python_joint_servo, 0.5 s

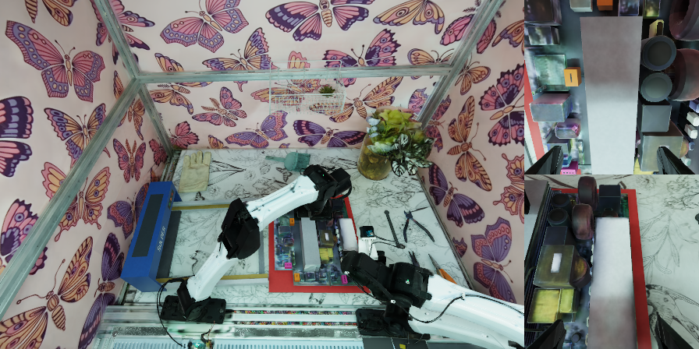R joints 66 41 29 -50 42 51, 168 -199 120, 74 5 -67, 6 -100 0, 74. L joints -55 133 133 -85 -7 -58, 284 -62 125, 14 1 -99, 6 -100 -1, 74. Camera -154 45 885, 63 7 -77, 7 -100 -4
right.servo_j([1.152, 0.714, 0.506, -0.878, 0.726, 0.896])
right.gripper.move(0.074)
left.servo_j([-0.957, 2.330, 2.313, -1.487, -0.122, -1.005])
left.gripper.move(0.074)

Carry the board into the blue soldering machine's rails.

right.servo_j([1.150, 0.726, 0.430, -0.802, 0.723, 0.896])
left.servo_j([-0.958, 2.315, 2.201, -1.396, -0.121, -1.006])
